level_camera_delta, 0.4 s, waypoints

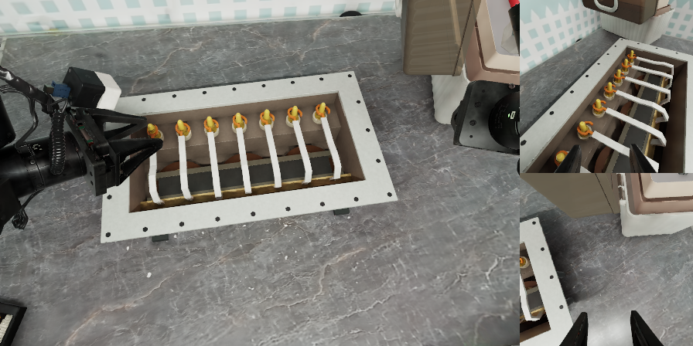R 271 348 236, 15 82 56, 98 -3 -21, 38. L -155 401 245, 74 39 55, 60 -1 -80, 41. Camera 565, 1 91 42, 100 -1 0

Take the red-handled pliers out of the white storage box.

R558480513512514499499 L500500500500500500501
